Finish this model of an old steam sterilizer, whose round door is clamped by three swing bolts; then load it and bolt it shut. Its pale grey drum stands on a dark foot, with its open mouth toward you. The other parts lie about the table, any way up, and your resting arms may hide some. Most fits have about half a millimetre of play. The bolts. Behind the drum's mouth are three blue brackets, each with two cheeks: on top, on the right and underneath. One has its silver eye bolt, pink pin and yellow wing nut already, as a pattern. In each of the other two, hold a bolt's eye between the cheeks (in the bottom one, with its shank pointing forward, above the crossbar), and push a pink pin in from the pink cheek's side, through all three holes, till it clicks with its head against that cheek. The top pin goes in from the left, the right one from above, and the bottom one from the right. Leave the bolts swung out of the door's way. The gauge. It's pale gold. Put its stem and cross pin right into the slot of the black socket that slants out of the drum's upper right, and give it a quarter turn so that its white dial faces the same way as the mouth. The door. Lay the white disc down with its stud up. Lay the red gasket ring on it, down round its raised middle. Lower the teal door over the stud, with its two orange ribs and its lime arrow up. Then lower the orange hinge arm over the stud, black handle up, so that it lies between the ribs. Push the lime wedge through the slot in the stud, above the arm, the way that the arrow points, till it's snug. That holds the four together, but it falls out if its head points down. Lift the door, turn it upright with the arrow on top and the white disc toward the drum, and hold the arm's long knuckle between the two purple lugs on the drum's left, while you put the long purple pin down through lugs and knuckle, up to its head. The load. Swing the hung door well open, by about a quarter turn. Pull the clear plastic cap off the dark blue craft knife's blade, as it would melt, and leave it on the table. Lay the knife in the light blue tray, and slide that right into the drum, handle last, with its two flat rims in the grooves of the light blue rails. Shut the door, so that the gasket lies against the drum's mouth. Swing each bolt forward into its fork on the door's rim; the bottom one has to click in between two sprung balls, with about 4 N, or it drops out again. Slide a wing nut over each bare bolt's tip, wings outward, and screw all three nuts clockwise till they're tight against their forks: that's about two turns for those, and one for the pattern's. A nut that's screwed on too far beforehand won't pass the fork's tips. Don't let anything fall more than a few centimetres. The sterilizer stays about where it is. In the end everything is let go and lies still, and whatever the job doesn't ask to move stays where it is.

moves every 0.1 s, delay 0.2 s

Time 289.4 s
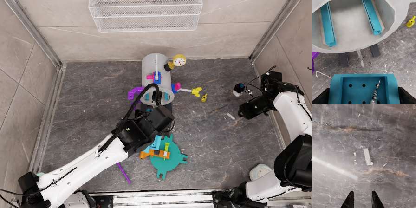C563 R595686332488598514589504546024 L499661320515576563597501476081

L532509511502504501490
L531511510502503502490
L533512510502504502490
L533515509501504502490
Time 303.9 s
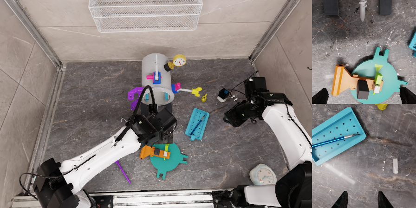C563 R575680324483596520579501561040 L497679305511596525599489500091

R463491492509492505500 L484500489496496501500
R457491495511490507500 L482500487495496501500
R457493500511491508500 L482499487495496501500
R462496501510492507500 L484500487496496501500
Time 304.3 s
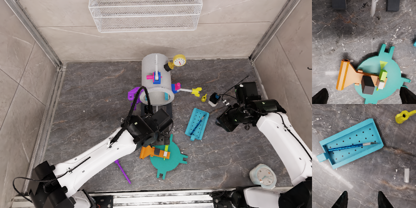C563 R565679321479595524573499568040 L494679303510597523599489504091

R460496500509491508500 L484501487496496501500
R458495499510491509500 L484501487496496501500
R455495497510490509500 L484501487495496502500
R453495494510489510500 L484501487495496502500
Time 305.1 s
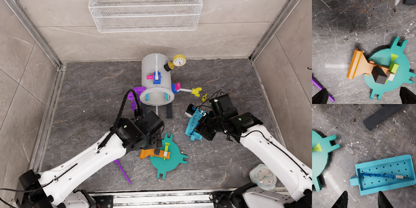C563 R540682315463589526555498583040 L486678298509598518599489512091

R463492487508491511500 L487501488496496501500
R457493481507489512500 L485502487496496502500
R464491486506491511500 L487503489496497502500
R466490486506492511500 L487503488496497502500
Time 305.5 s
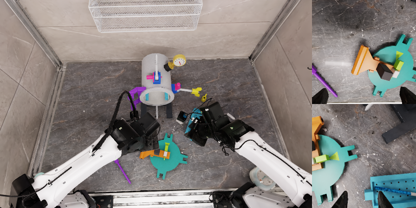C563 R530684309455586525546498589040 L483678295509598516598489515091

R466491482506491511500 L487503488495497502500
R461492474506488512500 L485503486495496502500
R470491481505491511500 L487502488496497502500
R470493482505492511500 L485502486495496502500
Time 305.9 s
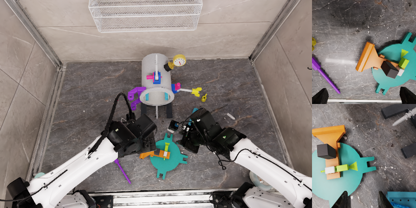C563 R521685302448583522536498593040 L480678293508599514598490518091

R468496481505492511500 L483503484495495502500
R472496483504492509500 L484503485495496502500
R475499491503495508500 L484503484495496501500
R478502500503498507500 L484503483494495501500
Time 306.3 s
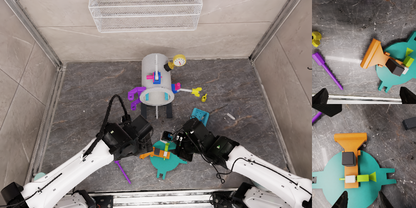C563 R513687294442580517526499597040 L477678291508599513597490522091

R480509501501499505500 L483507485494494500500
R482514499500499503500 L483510488493494499500
R486509500500500503500 L478519495490491499500
R489505501501500503500 L474527501488488499500
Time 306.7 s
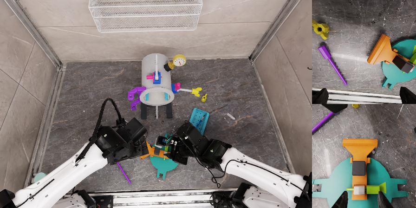C563 R508690292440578514522500597040 L473678288508599510596489528091

R492500502502501504500 L481523501490492500500
R494498502502501504500 L481524500490493500500
R495497502502500503500 L482525499490494499500
R495496502502500503500 L478528499489492500500
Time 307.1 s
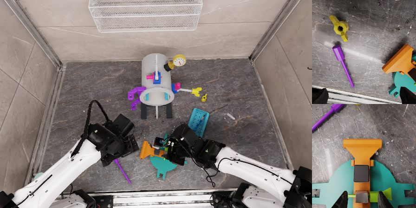C563 R506693292440579513522501598040 L465684288508600502590492542091

R495496502502500503500 L483523497491495501500
R495496502502500503500 L488518496492497500500
R496497501502500502500 L490516495493497499500
R497498500 L488516494493497500500
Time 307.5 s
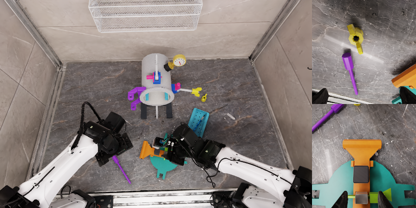C563 R506693292439578514522501597040 L458690289509600496586494552091

L489515493493498500500
L492513493493499500500
L493511493493499500500
L496509493494500501500
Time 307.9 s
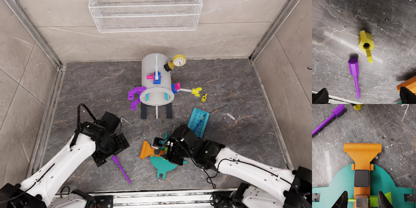C563 R504692292438577514522500598040 L455694289510599493583495556091

L495509492494500501500
L494510491494499501500
L492511491494499501500
L494510491494500501500
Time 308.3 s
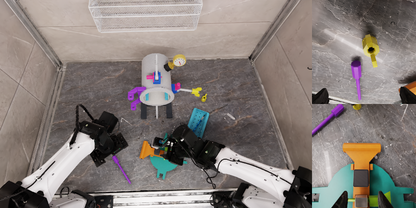C563 R505692292438577515522500597040 L453695289511599491581496558091

L497507492495501500500
L499506493495501500500
L499506492495501500500
L499505492495501501500
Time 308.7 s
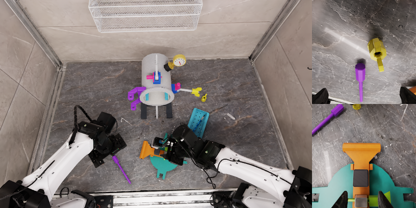C563 R505692292438577515522499597040 L452696289511599490580497560091

L499505492495502501500
L499505493496501501500
L499503494497501501500
L500501495
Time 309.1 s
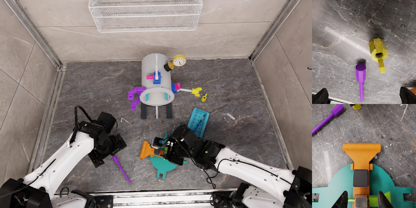C563 R505692292438577515522499597040 L452697289511599488580498560091

L500500497
L500499498
hold
hold
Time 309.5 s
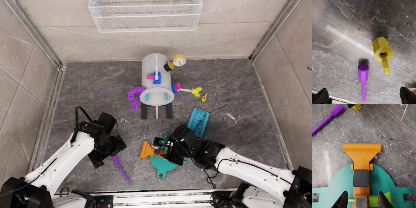C563 R505692292438577515522499597040 L451698287510599487580500559091

hold
hold
hold
L501500501500500499460
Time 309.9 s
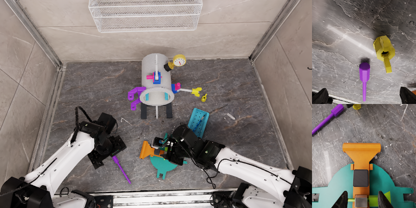C563 R505692292438577515522499597040 L451698287510598486580500559091

L500500501500500500460
L500500501500500500463
L500499501501500500483
L500499501501500500491
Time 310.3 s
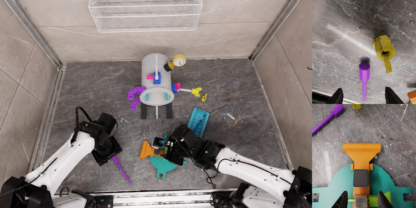C563 R505692292438577515522499597040 L451698287510598486581500559048

hold
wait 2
R492504503501500502500 L504508504503500499500
R485507506502500503500 L507515506504500498500
R483508507503501503500 L507518506505500498500
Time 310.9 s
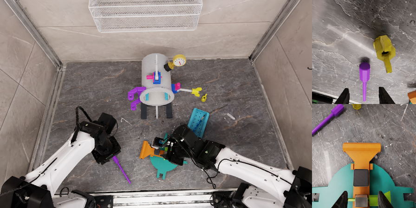C563 R505692292438577515522499597040 L451698287510598486581500559036

R485513507 L505519502503499499500
R488513507501501501500 L503517501501499499500
R490514506 L502516499
R492514505 L502514499
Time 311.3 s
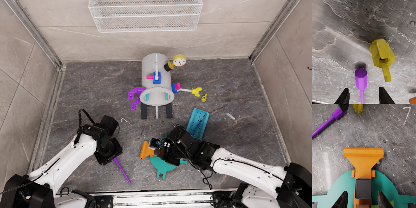C563 R501694292437576515521499598040 L453702287511599488581498558036

R492511504500501500500 L502513498499499500500
R493511504 L502512497
R494512504499501499500 L501512496
R494512504 L500512494498499500500
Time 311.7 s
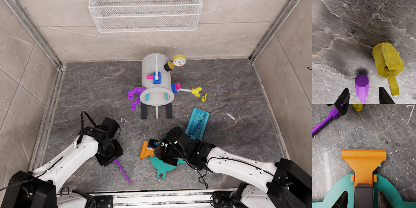C563 R499698292437576515521499598040 L453705286511599488581498558036

R495508504 L500509496
R495504504 L501506499
R495502505 L501505499
R495503505 L501504499
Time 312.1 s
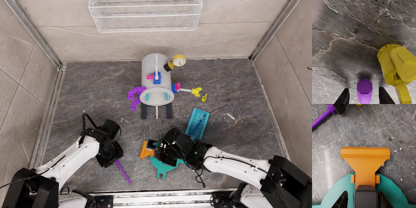C563 R499700292438577513521500598040 L453707285510599486581500558036

R496503505 L501504499
R496502504 L501504498
R497500503 L501504499
R497498502 L500502499
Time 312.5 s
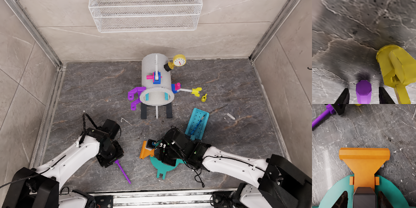C563 R498701292438577514522500598040 L453708285511599486581499558036

R498498502
R498498501
hold
R499499501
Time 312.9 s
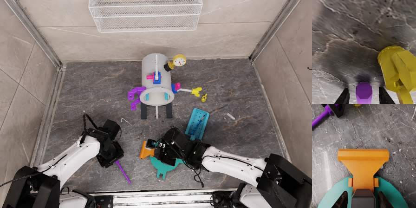C563 R498701293438577514522500597040 L453708285511598486581500559036

hold
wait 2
R500499500500500500471 L500500500500500500472
R500500500500500500471 L500500500500500500472
R500500500500500500485 L500500500500500500486
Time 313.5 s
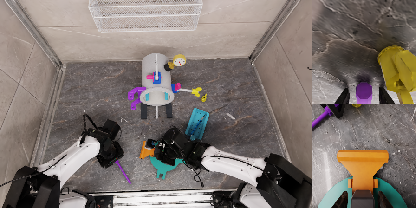C563 R497701293438577515522500597033 L453709285511598486581500559029

R500500500500500500490 L500500500500500500492
R500500500500500500490 L500500500500500500493
R501500500500500500490 L500500500500500500493
R503497498499500498490 L498490495498500501490
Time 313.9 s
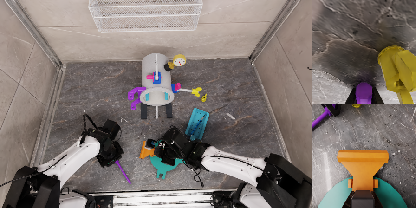C563 R497701293438577515522500597022 L453709285511598486581500559016

R505495496498500497490 L496482491496500502490
R506495496498500497490 L496481491496500502490
R504487497 L500474501501500500490
R503479498500500500490 L504471509504500498490
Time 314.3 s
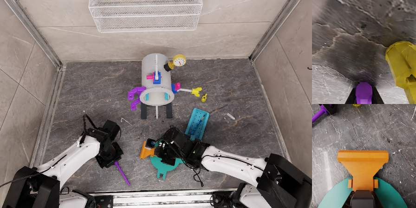C563 R498701293439578514522500597022 L452707283510598483581502559016

R501476499 L504476509504500498490
R498474501502500503490 L503483506503500499490
R495474503503500505490 L501490501
R494475503503499505490 L501492501
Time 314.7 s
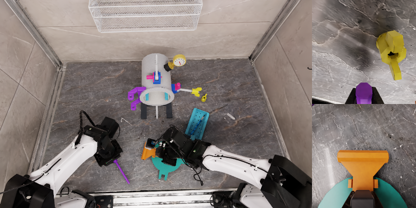C563 R499700292442580512523502597022 L453702285511598485581500559016

R494474503504499506490 L501492502
R494476504504499506490 L502492503
R494477503504499506490 L502493503
R494479503503499505490 L501495503
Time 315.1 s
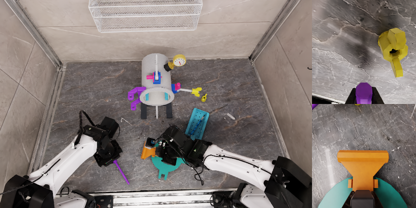C563 R499697292441580513523501597022 L453701284510598484581501559016

R495480503503499505490 L500498502
R494480503503500505490
R495481503503499505490
R495483503503499505490
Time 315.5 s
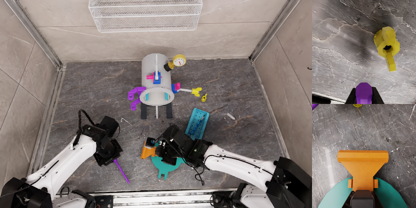C563 R499697292441580513523501597022 L453700285511598486581500559016

R496488502502499504490
R498495501
hold
hold
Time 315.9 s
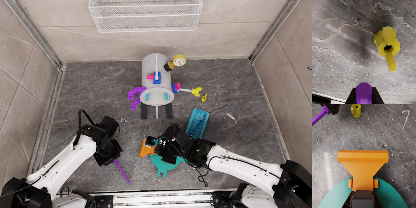C563 R498692293438577515523499597022 L453700285511598486581500559016

hold
hold
hold
hold
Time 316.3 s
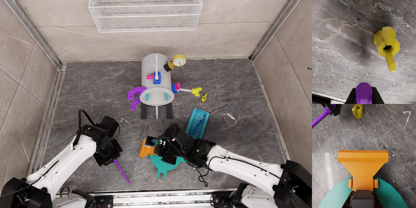C563 R498692293438577514522500598022 L453699285511598486581500559016

hold
hold
hold
hold
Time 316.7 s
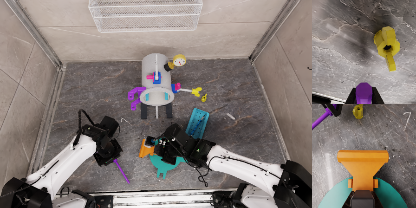C563 R497692293437577514522500598022 L453699285511598486581500559016

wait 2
R499499505506501498490 L500500500500501498490
R498496511512501497490 L500500500499502497490
R494490514519501496490 L498500500499503495490
R490485513524500496490 L497500501499504494490
R485477511527499496490 L495500501499505493490
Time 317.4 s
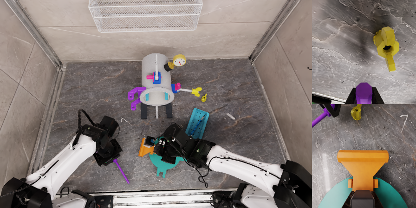C563 R497691294438576518521495598022 L453699285512598486581499558016

R484471512530499497490 L495501501499506492490
R485468514528501499490 L496501500499506493490
R488467515525502501490 L498501498499506493490
R490467515523503502490 L499502497499506494490
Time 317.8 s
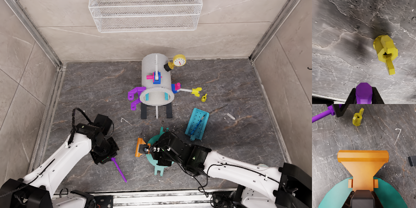C563 R492689293439574530515474595022 L451699286517597486582494556016

R490467514522503502490 L499502497499505494490
R485462515525502503490 L498502497499505493490
R482458518529502503490 L496502498499505492490
R481457526532504503490 L495502498500506490490
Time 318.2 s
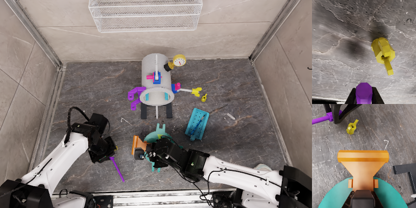C563 R489684294438567541512457589022 L450699287521597486584489553016

R482459532534506502490 L495502498500507489490
R484464535534508500490 L495502498501509487490
R486468535533510498490 L495502497502510486490
R489467532533512497490 L493501498504510485490
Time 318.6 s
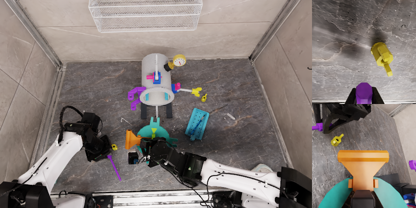C563 R483675298436553555511435575022 L447698289529595488585481549017

R490464531533513497490 L492501498506510484490
R494461528532515498490 L493497504508510485490
R497461527531516498490 L496493509511510486490
R501465523528517498490 L503484518513510489490
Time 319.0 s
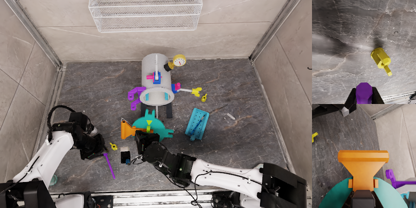C563 R478670306441538571510416554022 L442697292539592493584468543016

R503469519525518498490 L509476527516510491490
R505473516521517498490 L511472532516510492490
R507476513518517498490 L513470531515509493490
R508478511516516498490 L515470528515509494490
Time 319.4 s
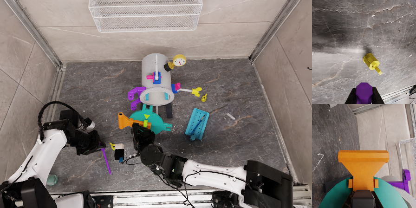C563 R476664311449522583510405531022 L440693298545589502584456531017

R508481509515517498490 L517468527514509494490
R507485506511514499490 L515478518510507495490
R508489505510513499490 L515475518511507495490
R509490504509513498490 L516473519511507495490
